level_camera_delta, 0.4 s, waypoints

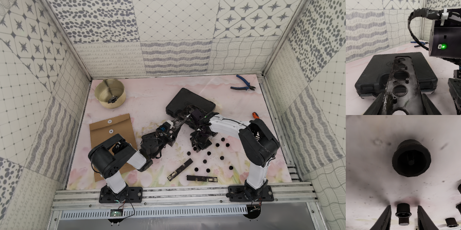R 101 957 363, -23 96 -18, 57 -2 -82, 36. L -11 849 436, 61 7 79, 79 5 -61, 49. Camera 977, -2 86 51, 100 2 0

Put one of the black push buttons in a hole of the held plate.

R499499501501499500495 L500500500500500500476
